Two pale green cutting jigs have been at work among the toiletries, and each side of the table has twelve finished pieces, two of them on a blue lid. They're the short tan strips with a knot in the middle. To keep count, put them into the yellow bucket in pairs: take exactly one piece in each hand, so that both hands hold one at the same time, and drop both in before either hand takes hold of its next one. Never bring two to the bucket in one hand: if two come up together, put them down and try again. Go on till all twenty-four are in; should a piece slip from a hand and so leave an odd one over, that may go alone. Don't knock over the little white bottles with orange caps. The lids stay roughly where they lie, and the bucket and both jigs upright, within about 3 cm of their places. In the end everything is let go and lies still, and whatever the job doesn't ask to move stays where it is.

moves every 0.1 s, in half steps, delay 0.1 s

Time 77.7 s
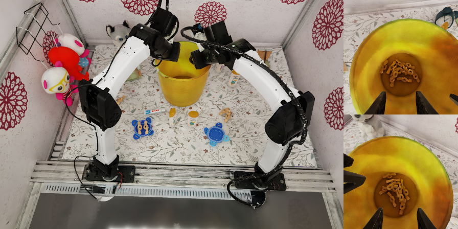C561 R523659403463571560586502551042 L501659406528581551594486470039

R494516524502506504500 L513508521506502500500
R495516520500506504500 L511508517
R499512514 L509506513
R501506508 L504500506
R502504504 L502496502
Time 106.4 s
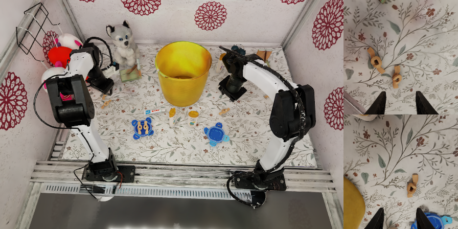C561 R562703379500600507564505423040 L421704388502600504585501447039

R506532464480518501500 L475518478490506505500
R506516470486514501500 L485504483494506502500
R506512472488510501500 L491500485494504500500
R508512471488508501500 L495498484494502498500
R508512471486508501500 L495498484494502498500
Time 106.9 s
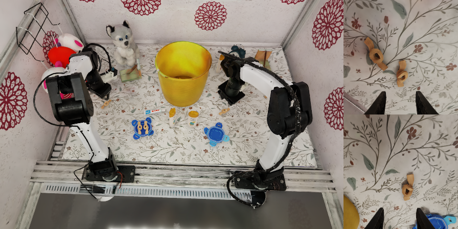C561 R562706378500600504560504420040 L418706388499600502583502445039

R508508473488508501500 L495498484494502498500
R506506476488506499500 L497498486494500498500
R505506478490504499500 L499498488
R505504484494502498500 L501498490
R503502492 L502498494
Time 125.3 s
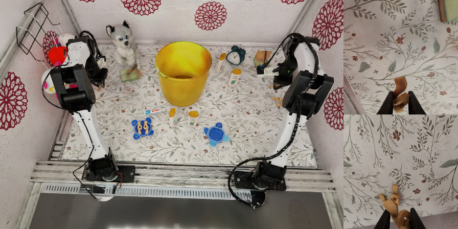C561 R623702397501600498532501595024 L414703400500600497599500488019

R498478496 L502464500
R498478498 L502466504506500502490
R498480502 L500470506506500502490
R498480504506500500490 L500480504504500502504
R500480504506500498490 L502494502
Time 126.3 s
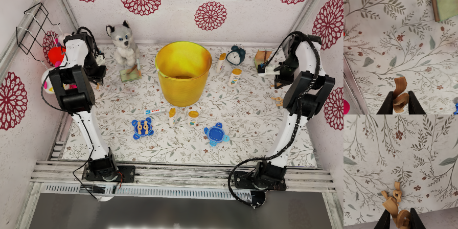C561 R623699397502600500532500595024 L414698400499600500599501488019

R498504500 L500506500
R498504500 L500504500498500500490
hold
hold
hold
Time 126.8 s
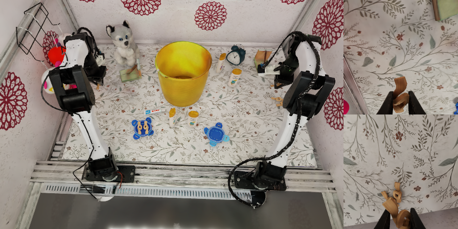C561 R623699397501600500532500595024 L414698400499600499599500488019

L500502502500500500504
L500502502500500500490
L500502502500500500493
L500502500500500500494
L500502500500500500493
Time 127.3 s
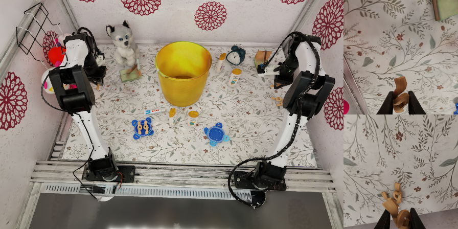C561 R622700397501600500532500595024 L414698400499600499599501488019

R485478511508502499490 L517482509506500498490
R467458522514504501490 L535462516514498495490
R438420538528510504490 L568422530525496490504
R409392554539514508490 L595384544539496488490
R388370563545516511490 L613356549547494483493
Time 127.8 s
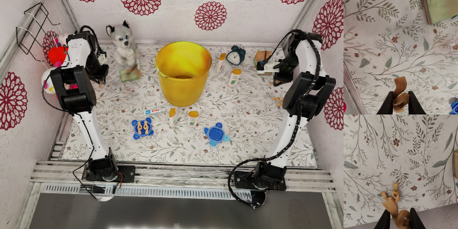C561 R616692400500600509533492594024 L421693403501600506599500488019

R384364563549518515490 L621350543549492479494
R383372553545520519490 L620360533545492477493
R380382544542522523490 L622372526541492475490
R374388540538522526490 L626376526538492474490
R366390538538522528490 L628376526540492473504
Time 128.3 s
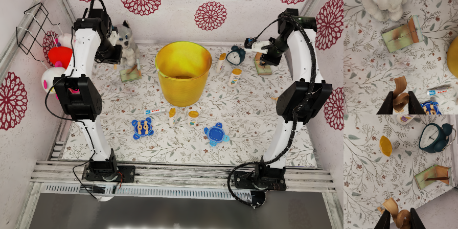C561 R590664409492592538541468585024 L447666410511593535599493487019

R358398533534522532490 L634376522540492471500
R353406527530522534490 L635378518540492471490
R347422520524522537490 L645392513538494474490
R341436516520522539490 L649404511536494474504
R336464508511524541490 L649446507527494480500
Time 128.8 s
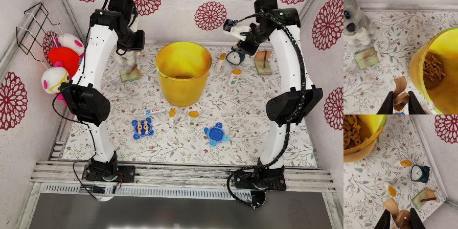C561 R562652410481584550551465578024 L474651411523584550597483483019

R338482506503524542490 L647478509519492485490
R352500507496524538490 L621524512507492492490
R366520510490524535490 L601562520498492498504
R399534520490522527490 L564572524494492502500
R428544527489518521490 L538566524494492504490
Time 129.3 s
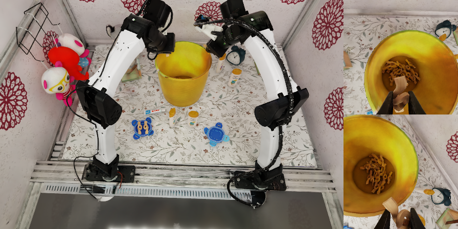C561 R533650405468581549562479576024 L499654408527582551596480481019

R454536529493514514517 L519542521498494502521
R468528528497512510517 L515524519502496500521
R474526528499508508512 L511516517502496498515
R476526526498506506500 L511516515
R480526525498504504500 L511516513
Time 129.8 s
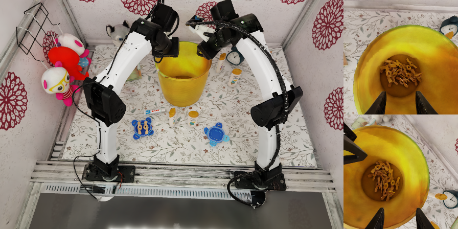C561 R530652406466581548566484573039 L500658409525583550597481484038

R480522525 L511516513
R480522525 L511516513
R481518523 L511516513
R487506515 L509516511
R495492508 L506510508
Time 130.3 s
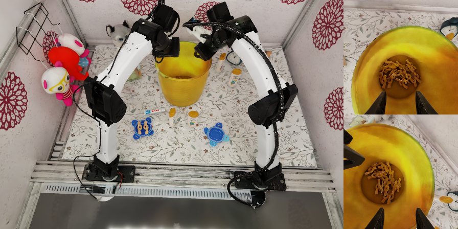C561 R527657408466581547568486572039 L501660410525583550597480485038

R498486504 L504504504
R500490500
hold
R502502498
R504502498
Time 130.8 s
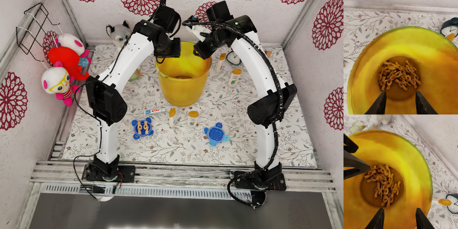C561 R527655409465580549568485572039 L501660411525583551597480485038

R502502498
R502502498
R502502498
R502502498
R502502498
R502502498
R502502498
hold
R528490502502502498500 L491482487502498498500
R555480507504504496500 L482466475502496494500
R605472511505508492500 L465440448501492488500
R647462515507510490500 L451408423503486482500
R675468509505508486500 L437400398500480476500
R674478499503504486500 L433412384494476474500
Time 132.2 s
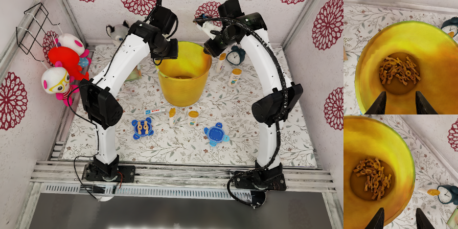C561 R546653413473581552572481567039 L496653403526581552596476490038

R662508488495498482500 L430466380481470477500
R651534484489496483500 L432514382469466482500
R645554479483494483500 L437560390461464488500
R641564475479492483500 L441578397457462491500
R634568470479492483500 L450586407460462495500
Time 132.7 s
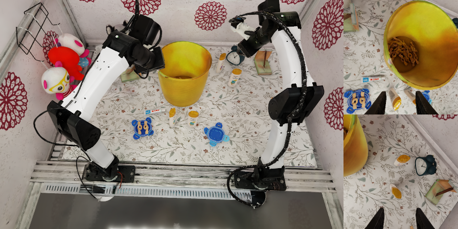C561 R579661413485588545573479565039 L484655381523587544594468513038

R628576466477490483500 L456588413462462494500
R624596460471490484500 L461592418464464498500
R624602460469490484500 L463594422464464500500
R624614456465490484500 L470596430466464502500
R623628450461490486500 L474596434468464504500
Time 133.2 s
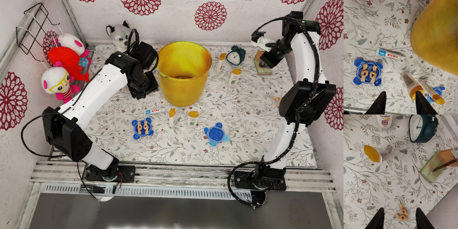C561 R607679406494596528570484569039 L475679365510597522588481544038

R619632442459490487500 L476598437470466504500
R616628439461490488500 L478598439472466506500
R606616439465490488500 L481594445474468508500
R596608438467490490500 L485588449474468508500
R571582449474490494500 L490568463478474505500
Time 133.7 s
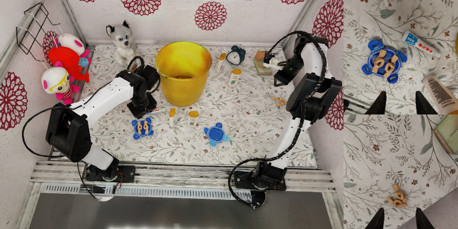C561 R627699397500600509568494573039 L472697355502600507580495560038

R550562459480492495500 L492550470484480505500
R526538472486492497500 L495524480490488503500
R513524477490494501500 L497510482494492500500
R507520480490496503500 L495504484494496500500
R503520480490498503500 L493504482492498501500
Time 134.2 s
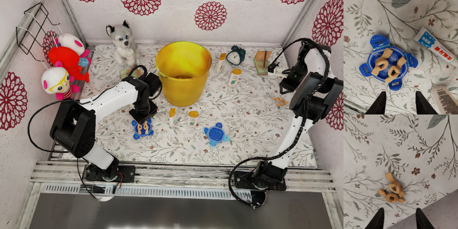C561 R633704394503600504566495575039 L472703354500600504575497567038

R503520480490498503500 L491504481492498502500
R503520480490498503500 L491504481492498502500
R501518482492500502500 L491502481492498502500
R501512484492500502500 L493500484494498502500
R501506490 L493498488
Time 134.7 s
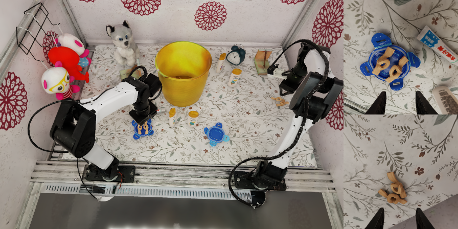C561 R633707392502600501565498576039 L471704353500600502574499567038

R500500496 L496498492
L498498496
R500494500
R500494502
R500494504
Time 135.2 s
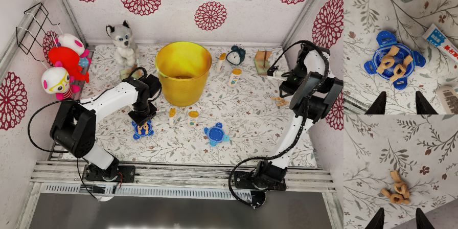C561 R633707391501600499565500576039 L471704352499600500574501568038

R500494504
R500496504
hold
hold
hold
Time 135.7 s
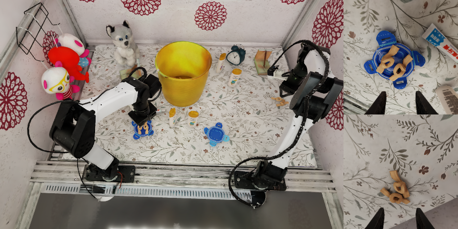C561 R633707391501600499565500576039 L471704352499600500574500568038

hold
R500520502 L502522500
R500542500 L502546498500500498500
R500558500 L502558500
R500562500 L506556508
R502554506 L511548515
R502550506 L511546515
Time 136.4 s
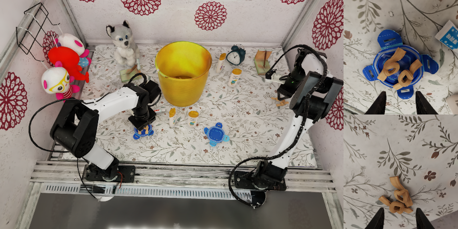C561 R633715391501600499565500576039 L470712350499600499574501567038

R502546504 L509540513
R500544502 L509538511
R500534502 L509528509
R500524500 L506520508
R500518498 L506512508
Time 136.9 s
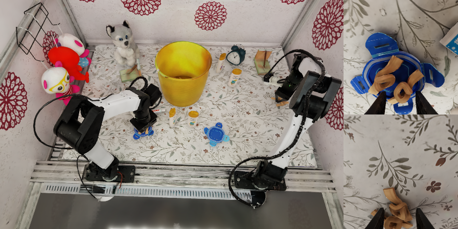C561 R633719392502600500565499576039 L470717351500600500574500567038

R498516496 L504510506
R498516494 L504510504
R498514494 L502510504
R498512494498502502473 L502510502498500500473
R500508498500502502473 L502506502498500500473
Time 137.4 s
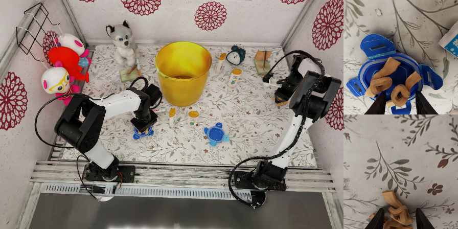C561 R633720391502600500565499576027 L471718351500600500574500567027

R500506498500502500486 L500502502500500500485
R500504500500502500490 L500500502500500500492
R500502500500502500490 L500500502500500500492
R500502500500502500490 L500500502500500500492
R500484500 L502482502
R500464500 L502462502
R500426498 L500426502
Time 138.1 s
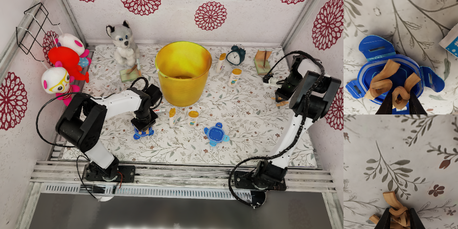C561 R633720391502600500565499576023 L471717351500600500574501567021

R500392500 L500394502
R500372500 L498380496
R498370494 L491382489
R493404484 L485422479494500504490
R491436479 L483458477492500504490
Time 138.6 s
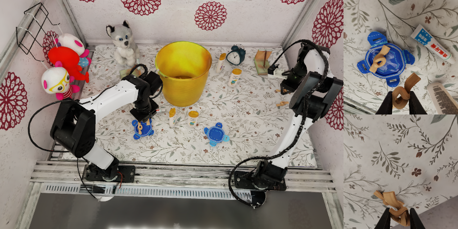C561 R635704394503600502565497576023 L473699354502600503574497567021

R491462479 L485480477492500504490
R493466484 L489484485
R495464490 L493484490
R498464494 L496484494
R498466498 L498484498
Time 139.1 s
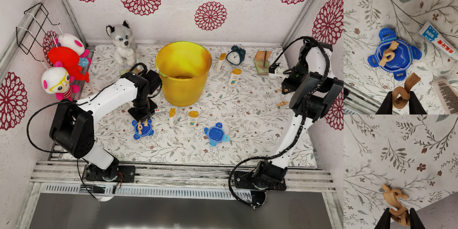C561 R633704391500600497566502575023 L471698351499600498574502568021

R500468502506500500490 L500486500
R500474504 L500492500
R500486502
hold
R498504500
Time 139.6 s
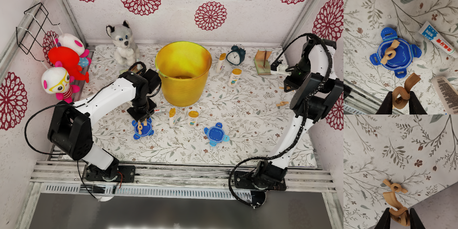C561 R634699391502600500566499575023 L471696351500600499574500568021

R498506500
R500506500
R500506500
R500506500
R500506500
R500506500
R500506500
R500506500
R500506500
R500506500
R500506500
R500504500
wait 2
R481484513506500500490 L503484512508504498490
R463464524512498501490 L505464522516506493490
R430430540524498504490 L513432541529512488490
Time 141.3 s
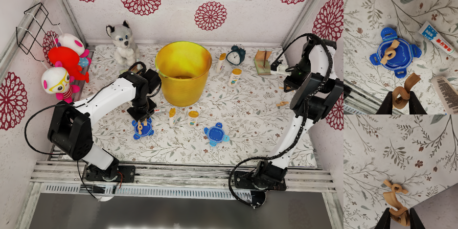C561 R633699392500600500566500575023 L471696352501600500574499567020

R399394556535496508490 L518402557541516483490
R378362566545498509490 L520388567547520485490
R370346564549500511490 L518388569547522487490
R369352550547502515490 L516394569546522491490
R368362540543502517490 L518398571546522493490
